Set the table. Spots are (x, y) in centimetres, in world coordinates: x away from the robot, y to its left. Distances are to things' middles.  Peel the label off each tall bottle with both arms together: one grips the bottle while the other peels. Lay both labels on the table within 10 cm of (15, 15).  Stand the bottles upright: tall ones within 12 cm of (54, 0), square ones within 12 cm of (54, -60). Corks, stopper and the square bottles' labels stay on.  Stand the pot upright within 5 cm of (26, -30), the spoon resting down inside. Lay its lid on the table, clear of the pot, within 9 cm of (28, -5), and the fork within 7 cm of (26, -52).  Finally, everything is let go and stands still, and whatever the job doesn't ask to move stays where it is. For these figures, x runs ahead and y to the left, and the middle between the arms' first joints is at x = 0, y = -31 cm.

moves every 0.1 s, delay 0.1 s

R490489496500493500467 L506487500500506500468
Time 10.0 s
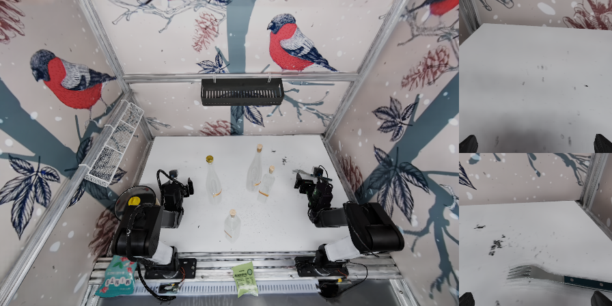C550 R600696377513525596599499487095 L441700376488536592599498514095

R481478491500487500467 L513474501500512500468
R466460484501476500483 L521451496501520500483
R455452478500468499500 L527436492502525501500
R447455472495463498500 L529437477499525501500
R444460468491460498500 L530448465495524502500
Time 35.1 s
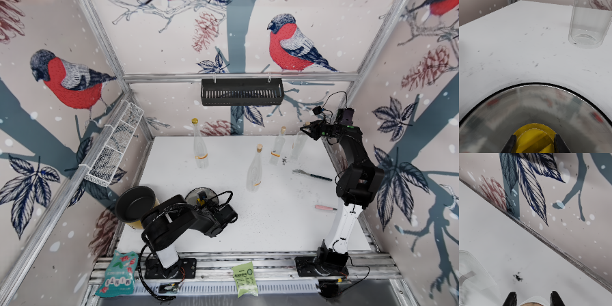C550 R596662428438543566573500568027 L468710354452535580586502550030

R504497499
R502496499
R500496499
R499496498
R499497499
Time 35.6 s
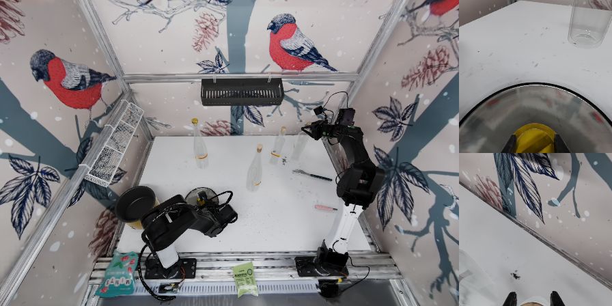C550 R598661428440544567575500567027 L468710354453535581586502550030

R499499499
hold
hold
hold
hold
hold
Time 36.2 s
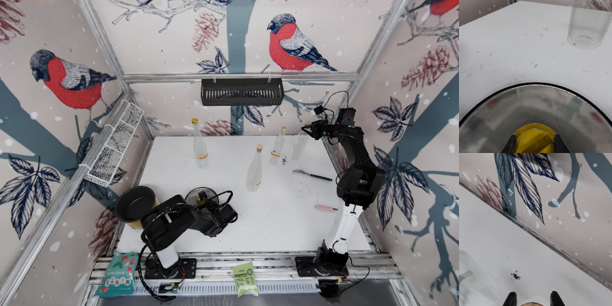C550 R598661427440544567575500567027 L468710354453535581586501550030

hold
hold
R500500500500500500536 L500500500500500500531
R500500500500500500536 L500501500500500500531
R500500500500500500529 L500501500500500500526
R500504501 L500504499
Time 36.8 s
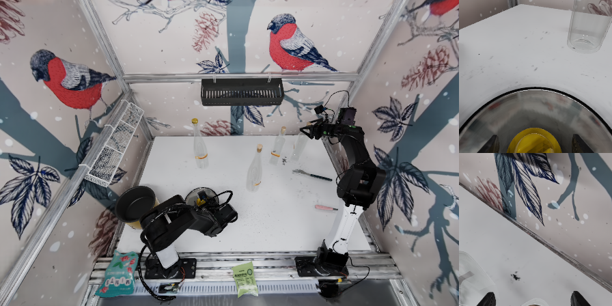C550 R598658427440543568575498567061 L468708354452533581586500551060

R500509501 L500505499
R500511501497500500500 L500505499497501500500
R500511501497500500500 L500505499
R508505491497500500500 L503501493
R518499482 L507497487
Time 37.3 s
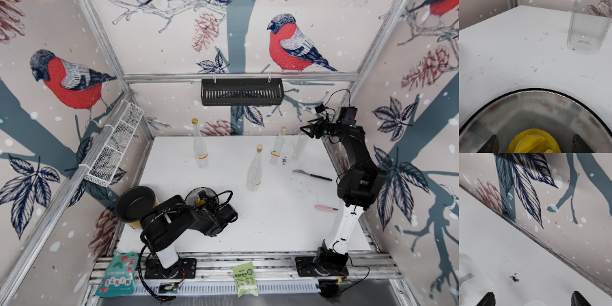C550 R598658427440543568575498567061 L468708354452533581586500551060

R523498470495499499500 L509492482497500499500
R525495461494498496500 L508486480498499498500
R516507450489494490482 L495480484492500496500
R508521443484490485482 L484475487487501494500
R505539442479486479490 L469468494478505490485
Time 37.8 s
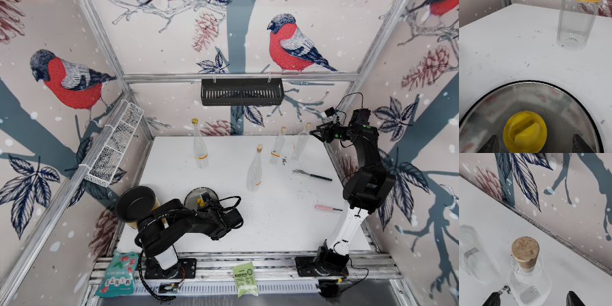C550 R608658417442550565575499567049 L473703349457537582588498548060

R507553442474484475500 L459468499469509490485
R512561448473481472500 L448472496462515493492
R517571453471480471500 L448476491458522494500
R522579458470479470500 L451480482460527495500
R525578460470478469500 L454484475463531494500
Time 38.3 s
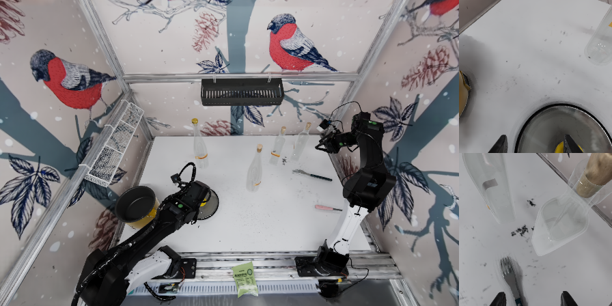C550 R613673401455580539559494581044 L446682351467568565587495550046

R527569464473477467500 L458493466467532493500
R528563467476477466500 L460496463471531492500
R527555471479479468500 L470498465478529492500
R526551472480482471500 L477498471484528492500
R520539479485487480500 L496500484491524493500
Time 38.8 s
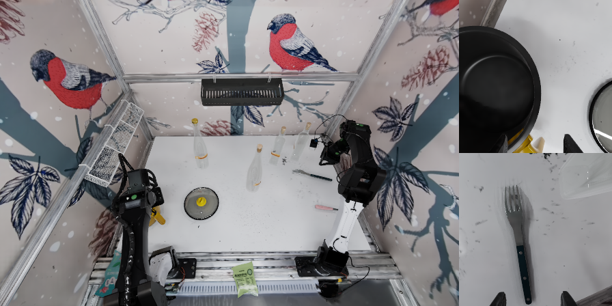C550 R622692394484598513536494593044 L420679337480589541593504537046

R514527484489492488500 L508499495497519494500
R509518488491495493500 L514497503501514495500
R504516488492496496500 L511495505503509496500
R502515487491497498500 L508494506503505496500
R500515488491497499500 L506494506504504497500
